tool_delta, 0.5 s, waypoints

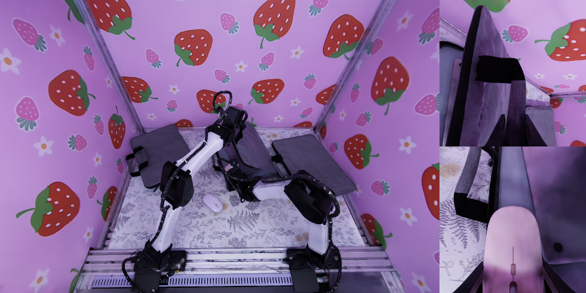R 62 839 489, -19 66 73, 96 -2 27, 58. L 78 626 654, 25 55 80, 73 -65 22, 20. Camera 879, -1 77 64, 100 1 0

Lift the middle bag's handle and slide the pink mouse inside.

R512499510502500499494 L500500500500500499494
